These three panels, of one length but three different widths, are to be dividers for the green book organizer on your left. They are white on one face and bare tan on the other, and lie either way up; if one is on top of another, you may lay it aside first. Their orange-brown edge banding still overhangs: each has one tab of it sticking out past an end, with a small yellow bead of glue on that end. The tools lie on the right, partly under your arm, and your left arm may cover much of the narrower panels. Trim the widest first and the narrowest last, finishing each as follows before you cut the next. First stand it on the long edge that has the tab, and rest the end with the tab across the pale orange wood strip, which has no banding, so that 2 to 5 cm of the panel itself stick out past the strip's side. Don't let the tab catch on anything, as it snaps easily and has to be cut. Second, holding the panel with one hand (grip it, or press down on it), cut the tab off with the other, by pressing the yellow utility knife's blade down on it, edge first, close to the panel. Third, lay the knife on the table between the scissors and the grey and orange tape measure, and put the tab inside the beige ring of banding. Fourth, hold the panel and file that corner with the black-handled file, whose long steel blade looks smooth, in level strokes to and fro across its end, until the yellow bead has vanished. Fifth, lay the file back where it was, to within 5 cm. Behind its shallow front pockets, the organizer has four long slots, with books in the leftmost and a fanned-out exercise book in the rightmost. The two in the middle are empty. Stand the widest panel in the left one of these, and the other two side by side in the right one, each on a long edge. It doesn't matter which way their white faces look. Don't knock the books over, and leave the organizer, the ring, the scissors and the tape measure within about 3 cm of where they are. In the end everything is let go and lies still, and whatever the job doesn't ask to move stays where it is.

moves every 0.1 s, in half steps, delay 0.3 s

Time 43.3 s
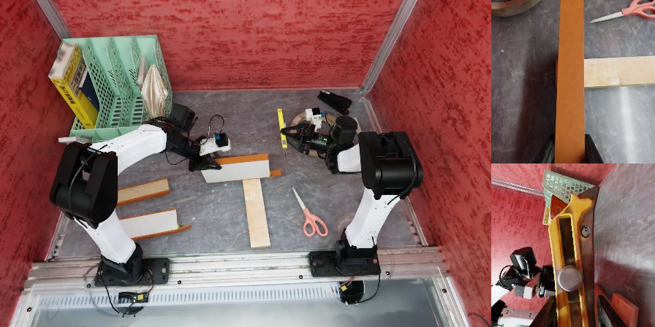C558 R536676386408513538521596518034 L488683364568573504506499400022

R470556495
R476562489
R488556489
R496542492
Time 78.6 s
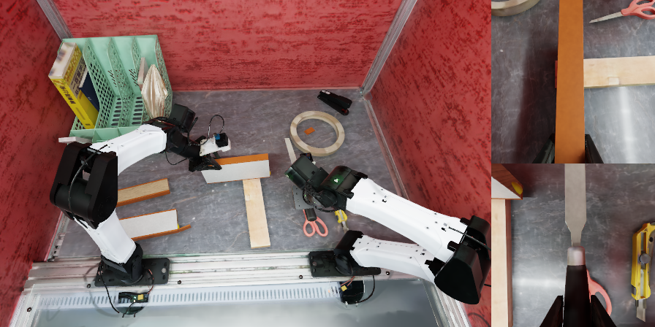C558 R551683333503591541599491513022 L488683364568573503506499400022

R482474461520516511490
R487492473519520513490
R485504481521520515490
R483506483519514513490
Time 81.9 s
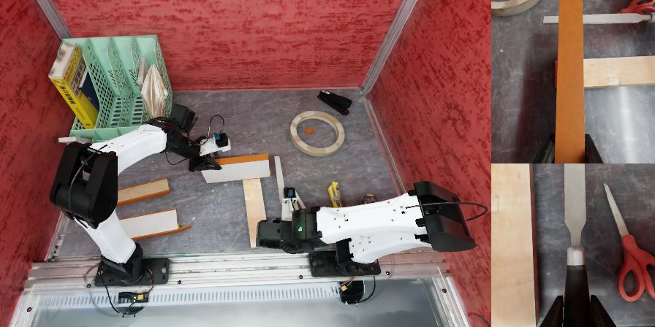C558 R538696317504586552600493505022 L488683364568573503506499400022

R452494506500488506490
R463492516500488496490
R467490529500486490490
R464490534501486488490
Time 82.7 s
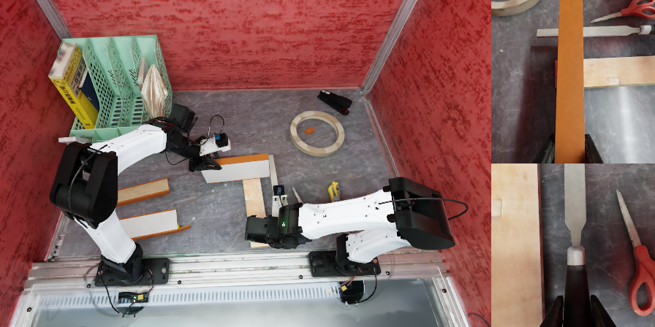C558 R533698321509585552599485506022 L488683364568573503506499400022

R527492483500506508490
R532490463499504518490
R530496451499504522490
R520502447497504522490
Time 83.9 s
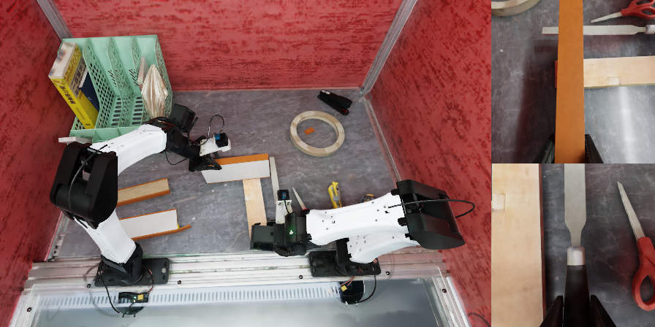C558 R534699318502584554600493506022 L488683364568573503506499400022

R470492537497488484490
R470492539497488484490
R493494524499496488490
R518494509500506494490
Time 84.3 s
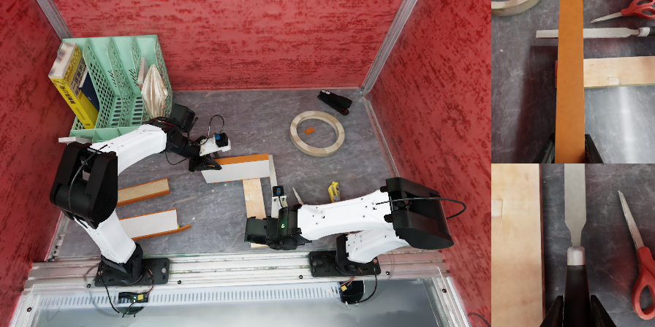C558 R533699322509584553599485507022 L488683364568573503506499400022

R525494481500506508490
R532492463499506518490
R528488449499504522490
R518486447497504522490
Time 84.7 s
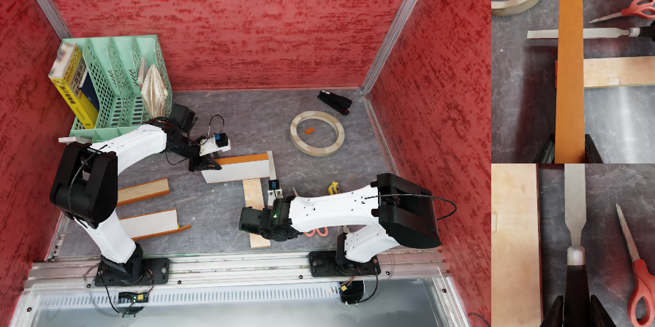C558 R533699325514584553598481506022 L488683364568573503507499400022

R502500464495506514490
R493514480496506506490
R476516489494500504490
R456512488494492506490
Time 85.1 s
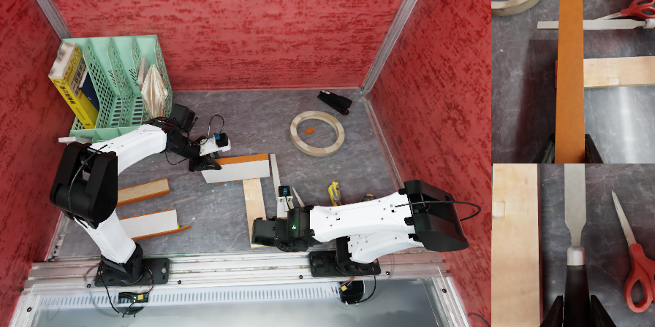C558 R535696319503584554599493507022 L488683364568573503507499400022

R460504498496488502490
R466500509496486494490
R473496521495488488490
R471494531495488484490
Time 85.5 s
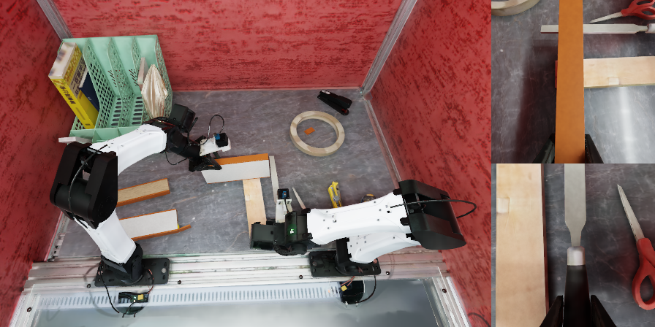C558 R533698318502584554600494506022 L488683364568573503507499400022

R470494535497488484490
R470494537497488482490
R484496509496496496490
R495496484498504510490
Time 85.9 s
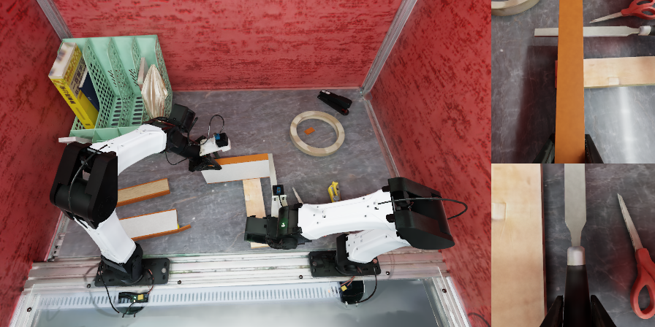C558 R533698322509584553599486506022 L488683364568573503507498400022

R498498462499504520490
R500500450497504526490
R508484462497504520490
R517466477495504514490
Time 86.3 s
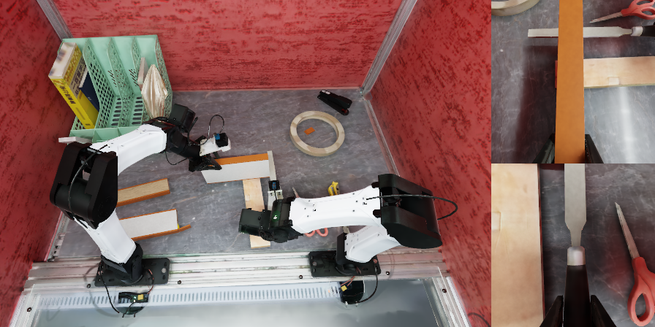C558 R532698324512584553598482506022 L488683364568573503506499400022

R528454491494506506490
R540450496494504500490
R551456518494504492490
R556462539494502490490
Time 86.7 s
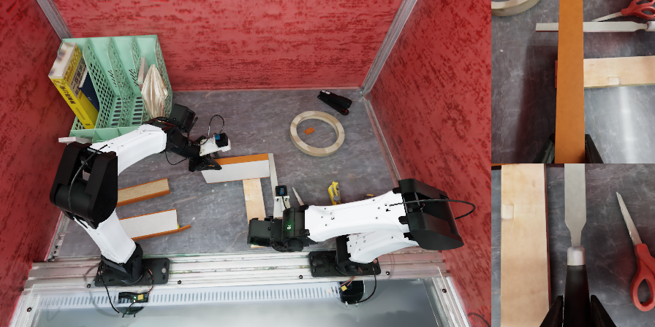C558 R533695319503584554600493506022 L488683364568573503506499400022

R558470551495500486490
R541480534495492488490
R529486525493488488490
R521488523492488492490
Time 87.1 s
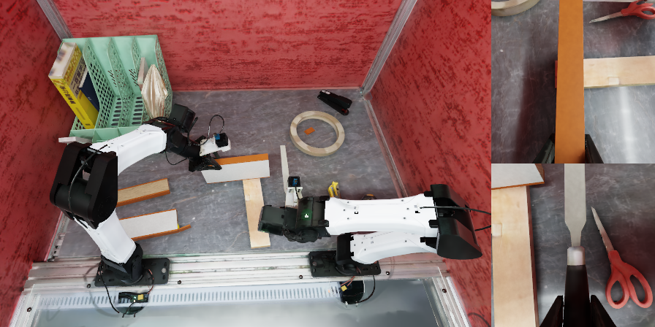C558 R541688324506584554600492500022 L488683364568573503506499400022

R521488525492490494490
R515488521494490496490
R505490516494488498490
R499492512494490500490
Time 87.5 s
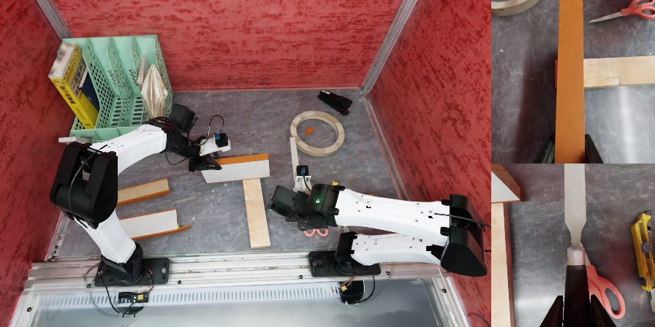C558 R549685330512584554599486499022 L488683364568573503506499400022

R495490512496492504490
R491490512496492506490
R491488514498494508490
R491488514498494508490
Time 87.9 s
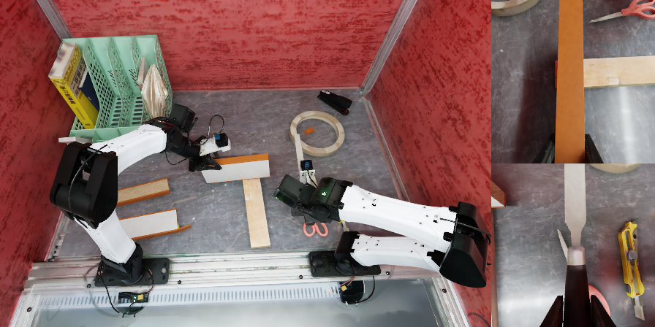C558 R553685333516583553598481501022 L488683364568573503506499400022

R487488511498494508490
R482490507498494510490
R478492505498494510490
R476490505499496512490
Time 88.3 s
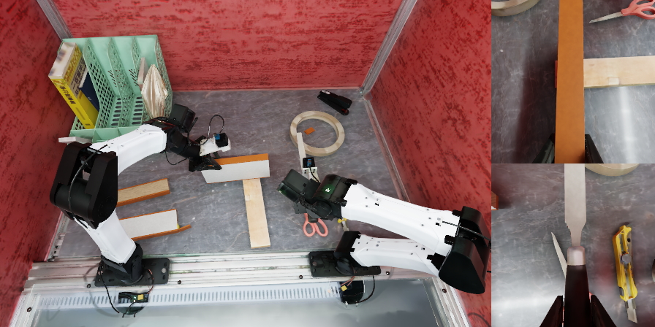C558 R555684335517584552598479502022 L488683364568573503506499400022

R478490505499496512490
R478490505499498512490
R480490505500498510490
R484492503502498508490
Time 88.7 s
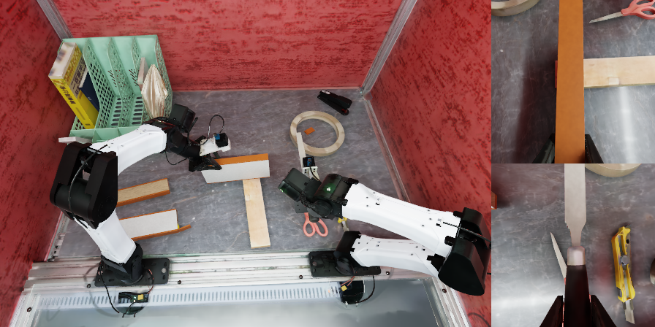C558 R555684335517584552598479503022 L488683364568573503506499400022

R492496502
hold
hold
hold
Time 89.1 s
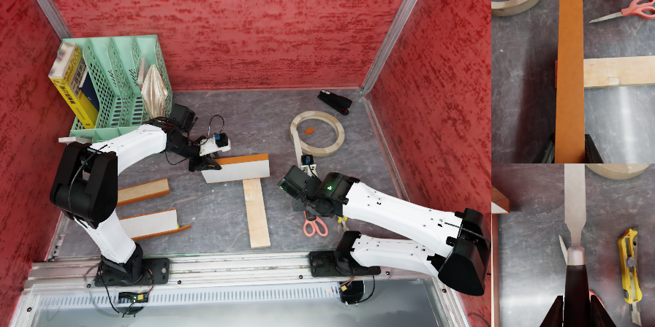C558 R553683336512584552598483504022 L488683364568573503506499400022

hold
R519490521496502500490
R538480542
R540476546496500500490
R534482548496492500490 L498470498
R532492551496486500490 L496440498
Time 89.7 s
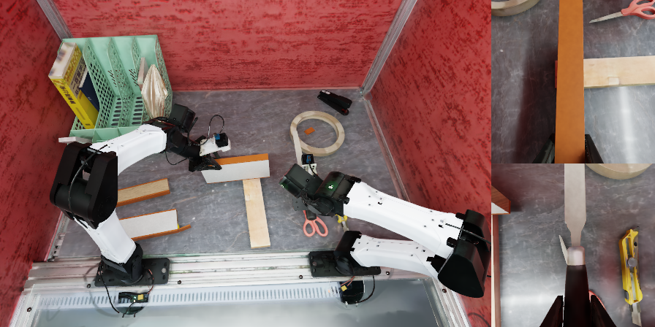C558 R554682337513585551599484503022 L488683364568573503506499400022

R539498562496488502490 L496412496
R524500549498488502490 L498412498
R520498553502484502490 L498390498506502490490
R521496559506482502490 L492374494511504486490
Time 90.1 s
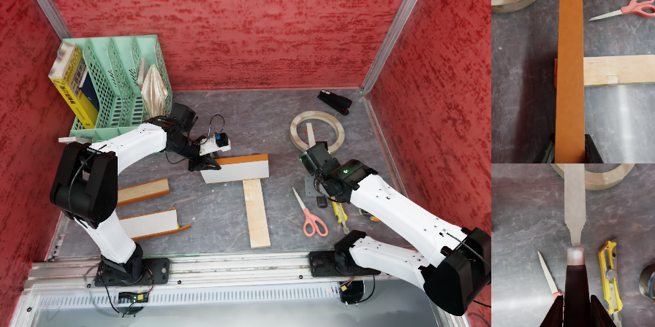C558 R564680345515586548599483498022 L487682363566575502507497400022

R537494572508486502490 L486354489513504485490
R523494559508488502490 L492370492515504483490
R528492553506486502490 L482382491515498483490
R540490548506486504490 L475396487511494484490
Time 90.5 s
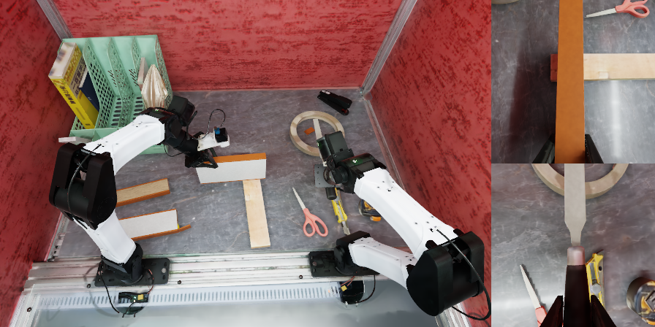C558 R571681352515587547599483500022 L485676362562578499508492401022

R558490549504490504490 L469396485511490486490
R566492547504488504490 L464398490513484487490
R562492545504484504490 L460406494515480487490
R564492543504484504490 L456416498515476489490
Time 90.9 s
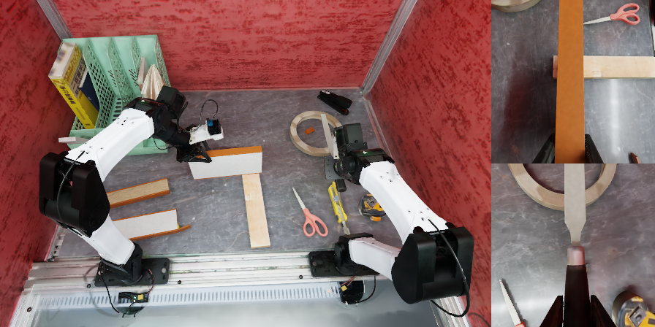C558 R580681358516587547598482500022 L480666360562579501511492401022

R566492543506484504490 L452430498512472491490
R566492543508484504490 L452444496510468492490
R568492543508484504490 L450452494508466492490
R568492545510486502490 L448456496508466492490
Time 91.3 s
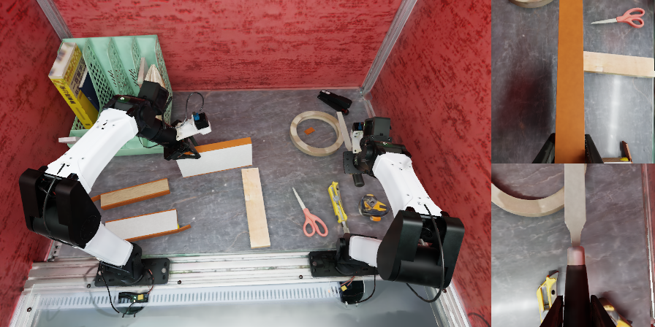C558 R595681362516588545598482499022 L473659360560579509522495403022

R570492547512486503490 L448454500510466492490
R570492545514486503490 L448454502512466495490
R564514543512486503490 L442454501512462495490
R556536541512486503490 L432454501512458497490
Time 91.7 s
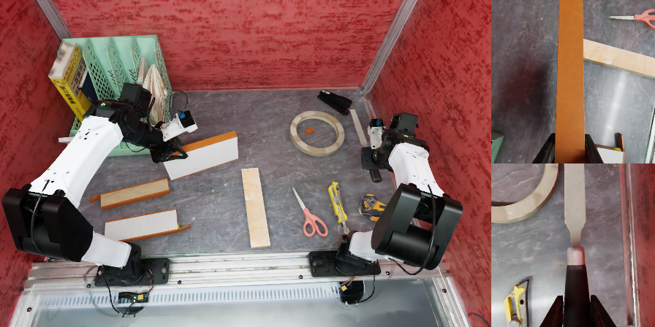C558 R608681366516588545598483500022 L463658358556581519539494408022

R530534535512486503490 L448456502512466495490
R511550528512488503490 L452458504512468497490
R497564524512490503490 L452462504514470497490
R491580516508492506490 L448462506514470497490
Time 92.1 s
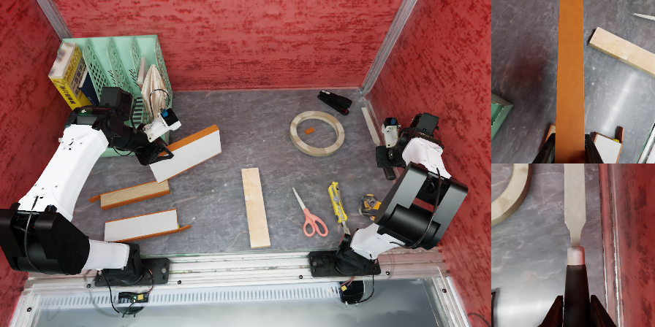C558 R620684369515587546598482501022 L452657358548583529558495419022

R491586514506494506490 L432460507516462499490
R495574518508494506490 L426458509516460499490
R497548520512496505490 L442460509516468499490
R497540520512496505490 L437462511516468499490
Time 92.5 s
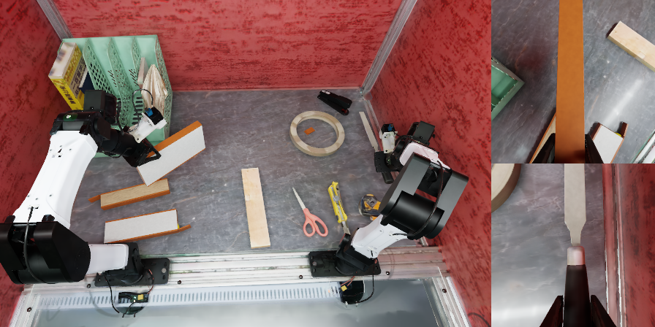C558 R622694370515587547598482503022 L443657357541584535571495430022

R495538516510496504490 L433464513518466499490
R493536512508496504490 L439464511518470499490
R490540506506496506490 L431464515520468501490
R488540503506496506490 L427462521522468501490
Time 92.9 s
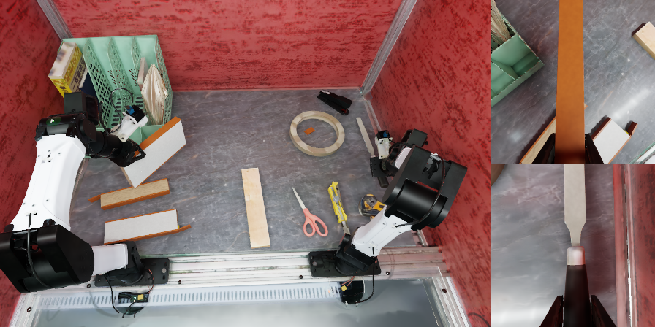C558 R623701372515586549598481503022 L431656357532586541583495445022

R488538503506496506490 L429462521522470501490
R488530503504496508490 L421462527522468503490
R488520503504496508490 L419464530524466505490
R486518499502496508490 L418466534524468505490
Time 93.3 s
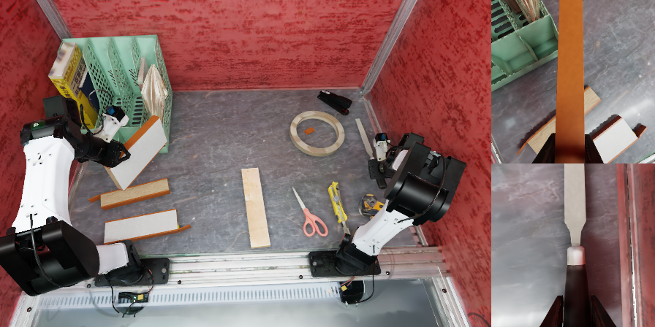C558 R623706372515585550598480503022 L420657357523587544592495462022

R484516497502496508490 L410464538524466507490
R484516497502496508490 L410464538524468507490
R484516497502496508490 L412460538524470507490
R486516497502496508490 L434454537526478509490
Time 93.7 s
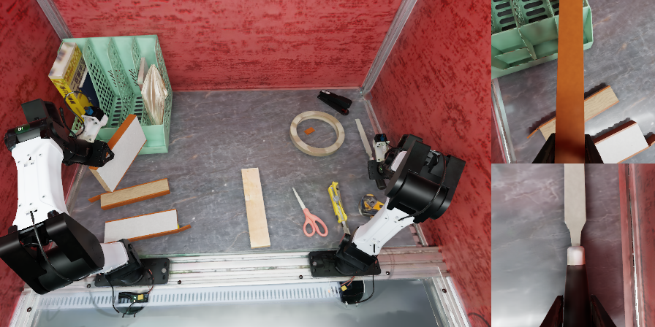C558 R624707373516585550598480503022 L408658357514587547598495480022

R490512498500498506490 L442446538528482511490
R492508496 L446440540527484513490
R494506494 L442442538527484513490
R494506494 L444442538527486513490
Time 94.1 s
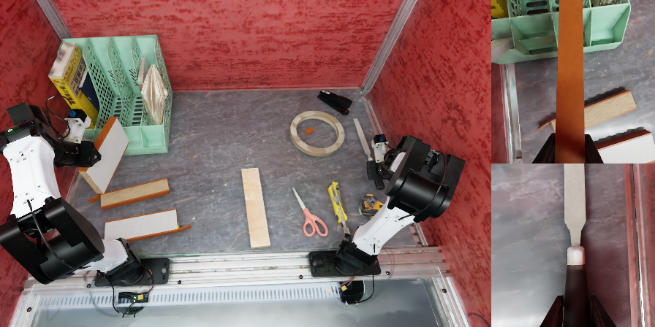C558 R623708373513584552598482504022 L398661357508588547600494495022

R496504494 L448442536527488513490
R498504494 L454440536527490513490
R498504494 L456438536527490513490
R498504494 L456438536527490513490
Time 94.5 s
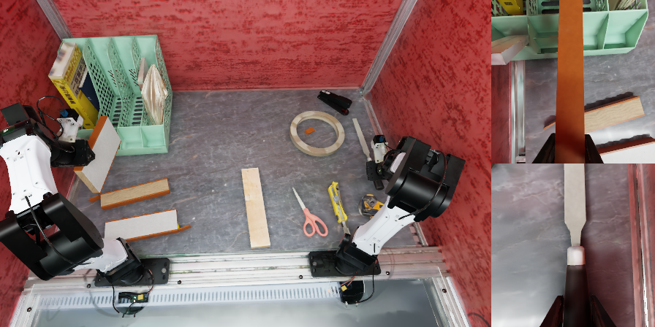C558 R622708373512584552598483505022 L393662357504588548600494503022

R498504496 L454438536525490515490
R498504494 L458438536525492515490
R498504494 L464438534525496515490
R498504494 L469438533527498515490
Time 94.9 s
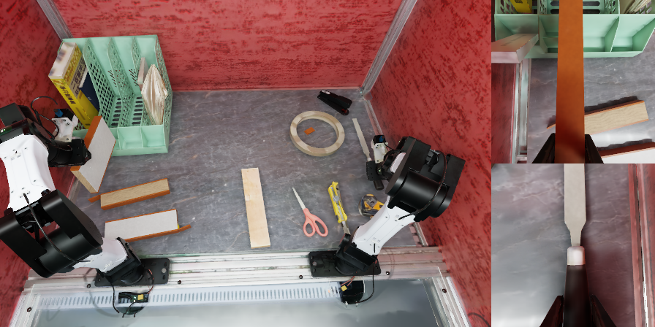C558 R622708373512584552598483505022 L390662358502588548600494507022

R498504496 L473438531527498515490
R500504496 L473440531527500515490
R500502496 L475440531525500513490
R500502496 L477442529525500513490
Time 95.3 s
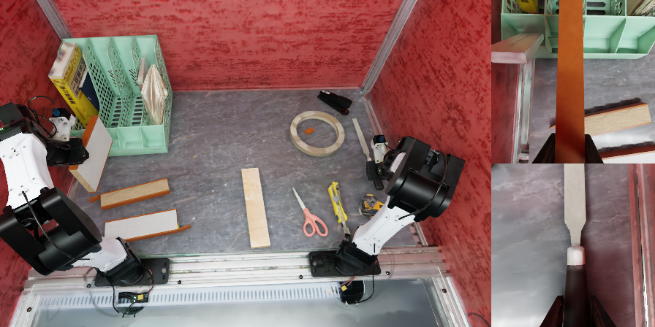C558 R622708373512584552598483505022 L388662358500588547599495510022

R498502496 L487452525522502511490
R500502496 L497470516516502507490
R500502496 L504484506508502502490
R500502496 L504492502
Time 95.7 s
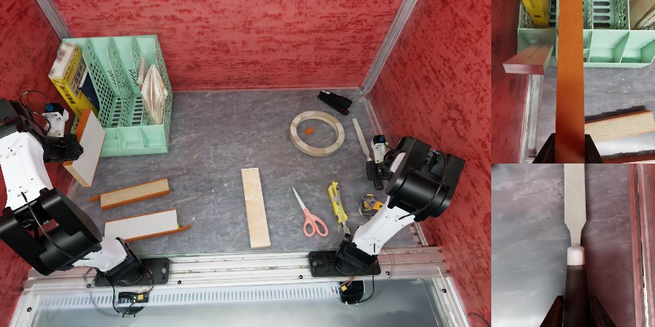C558 R622708373512584552598483505022 L385657361496585553599499511022

hold
hold
hold
hold
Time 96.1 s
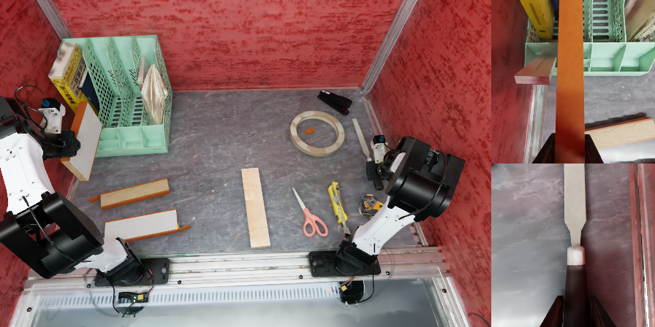C558 R622708373512585552599483505022 L385654362494582557600500510022

R500500500500500500519
R500500500500500500519
R500500500500500500517
R496502500
R494502500
R494502500
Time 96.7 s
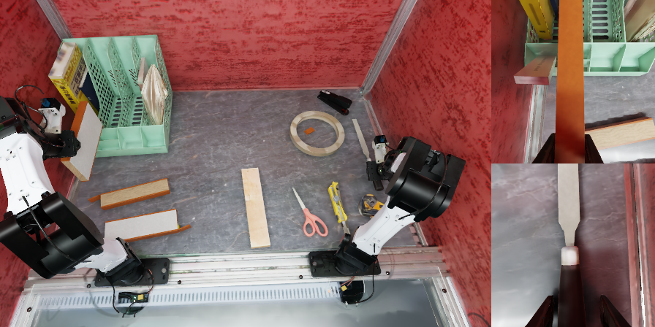C558 R623708373513585552598482504039 L385654362494582557600500510022

R492472500 L499502528
R488442499 L498504556
R484414501 L492508580
R493412516508498496500 L489516566
R497400524512498493500 L481518565496494500490
R491400520512500495500 L479514569498494502490
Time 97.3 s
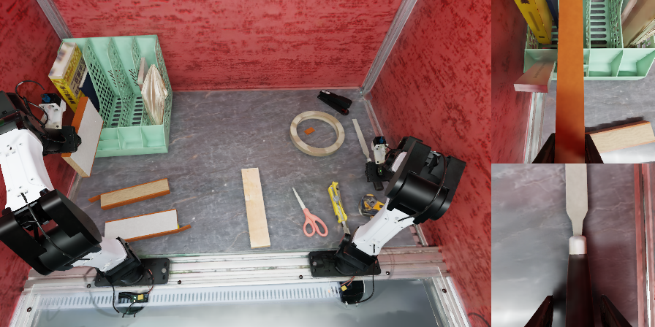C558 R621707370510588547599486505040 L386653366495581558600499509022

R483392517510498494500 L478510585498494504490
R463404512512490493500 L484514593498496504490
R446426506512482493500 L484516593498496504490
R430450495508478494500 L480518591498494504490
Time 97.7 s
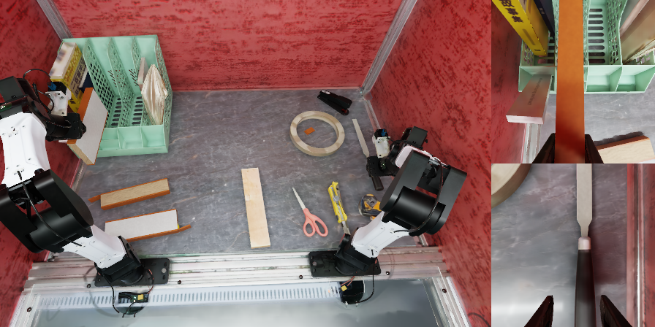C558 R617696370509588547599487507040 L385653378497581558600498508022

R424466491506474494500 L478516587498492504490
R421476487506472494500 L478516585498492504490
R421478487508470492500 L480518583496494504490
R446478496510478492500 L483520559494494504490
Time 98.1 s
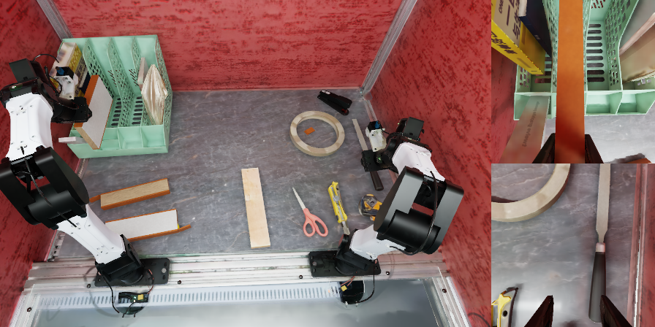C558 R608687369505587549598486516040 L384654393498581559600497507022

R446476498510478492500 L486524555492494504490
R442478499512476493500 L488528554490494502490
R426478495512470493500 L487528569490494504490
R444478500512478495500 L490532554490494504490
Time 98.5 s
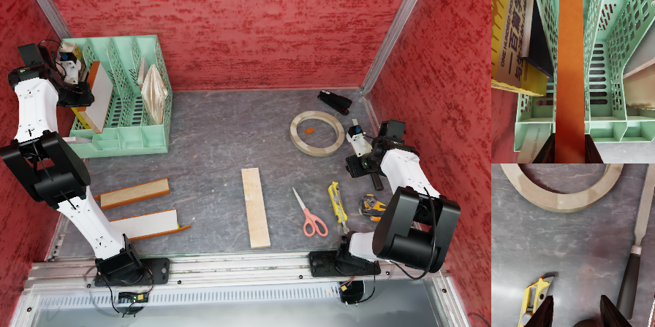C558 R594686364498588547594486530040 L382653407497579561600498507022

R446476502512478495500 L492540546488494501490
R440478501512478495500 L490544540486494501490
R424478495512472495500 L486542549488494501490
R444478500514480497500 L486542537490494502490
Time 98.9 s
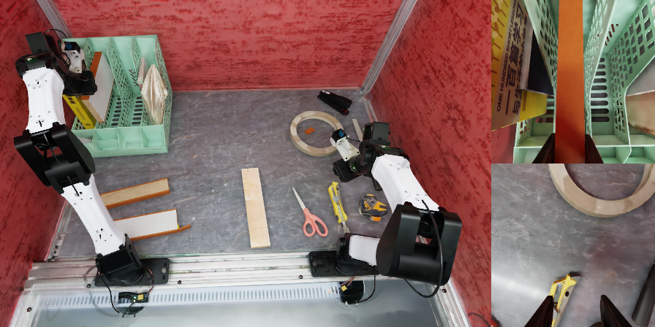C558 R583685361492589545589485544040 L381653418497579562600498508022

R444478502514484497500 L493562512486496501490
R438480501514482499500 L496580492484496501490
R420478496514476499500 L494590490486496501490
R442478503514484501500 L492558494494496506490
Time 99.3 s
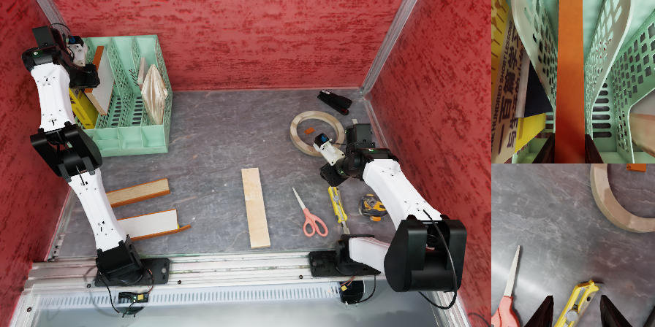C558 R572685357487589543580484557040 L380654427496578563600498508022

R442476503514486501500 L490520504506496510490
R436476503514484501500 L485494513515496513490
R418474500514478501500 L487500513517496513490
R436472507516486503500 L490498510513496513490
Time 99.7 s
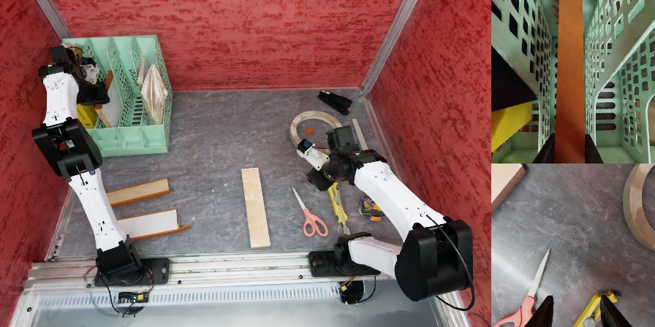C558 R561685353483590541571483568040 L381674424501586551599494508022

R439470513516488505500 L490502506510496510490
R439468519516490505500 L490498506508496510490
R433466519516486507500 L490496504508496510490
R437464521518488507500 L492494502506496510490
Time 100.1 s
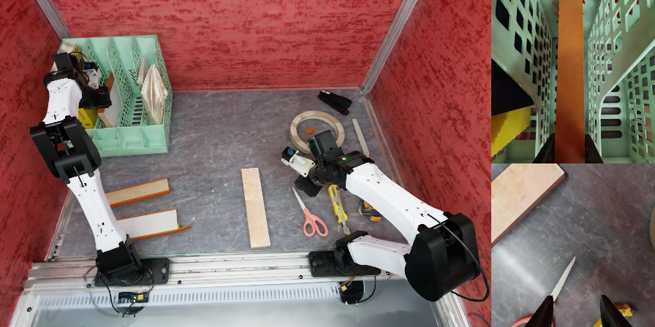C558 R550685349479590537560482578040 L381678425499584554600495508022

R447464524518492509500 L492492500506496510490
R453464526518494509500 L492488500506496508490
R463464530518498511500 L492484500506496508490
R471464533518502511500 L492488498504496508490
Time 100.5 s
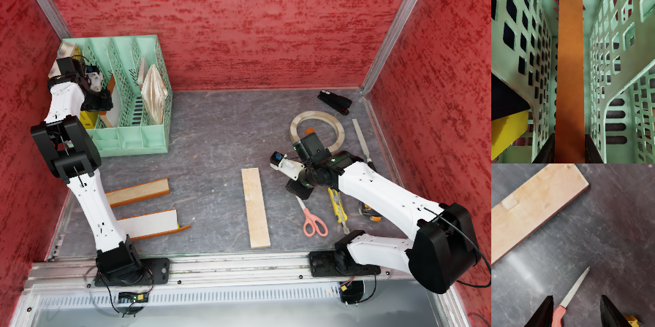C558 R543685346477591534552482583040 L381681426499583555600496509022

R476464535517504513500 L492494496504496508490
R476464535517502513500 L494500496504496508490
R476464535517502513500 L494504494504496508490
R476464535517502513500 L494508494502496508490
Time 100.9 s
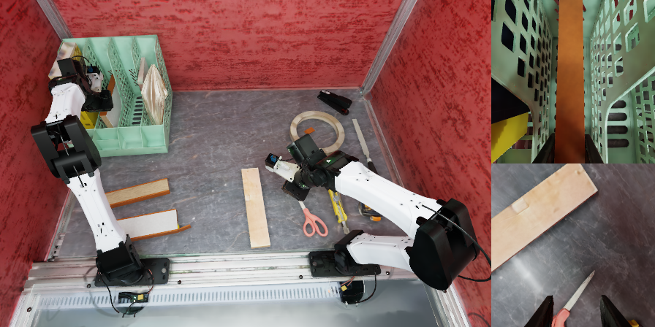C558 R540685345477591534550481585040 L380682427498583556600496509022

R479468531516502511500 L494508492500496506490
R483476523512502509500 L494506492498496506490
R489486514508502504500 L494504490498496506490
R496494506 L494504490498496506490
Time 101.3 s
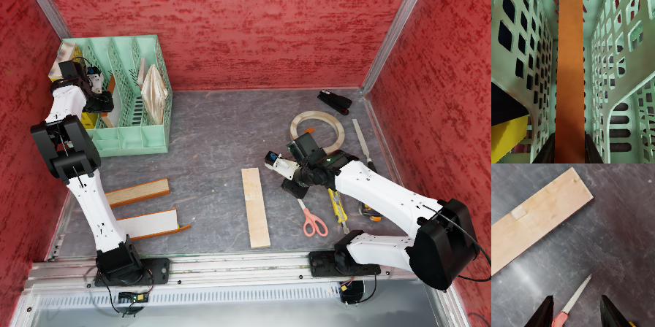C558 R539683347475590537551480584040 L380683427498581558600497509022

L494504490498496506490
L494504490498496506490
L494504490496496506490
L494504490496498504490
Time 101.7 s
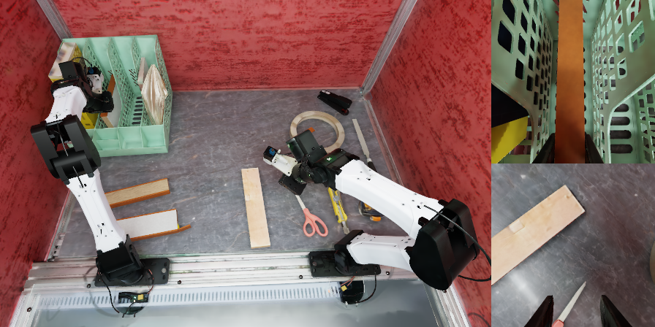C558 R537681350473587541552478582040 L380683427498581558600497509022

L494504492
L496502492
L500502494
L500502494
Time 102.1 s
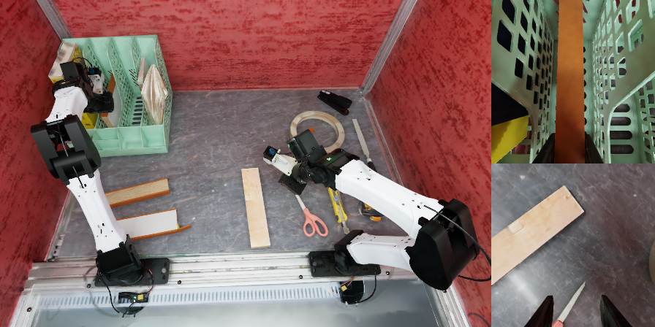C558 R537681350473587541552477582040 L380683427496581558600498509022

L500502494
L502502494
L502502496
L502502496
L502502496
L502502496
L502502496
L502504498
hold
L502504498
